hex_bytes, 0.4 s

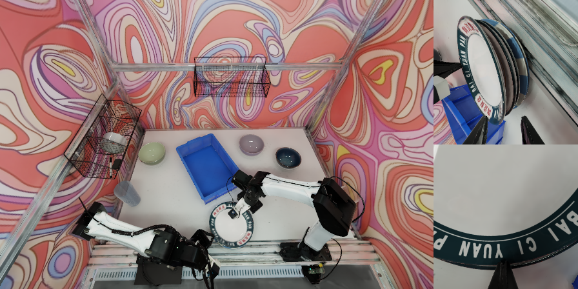R 131 837 306, -10 99 -5, -61 -3 79, 0. L -35 790 164, 54 74 41, -58 68 -45, 35. Camera 890, -1 77 64, 100 1 0

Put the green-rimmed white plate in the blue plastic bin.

800800800800800800FFF80C7EC92D81780C7FF9F4
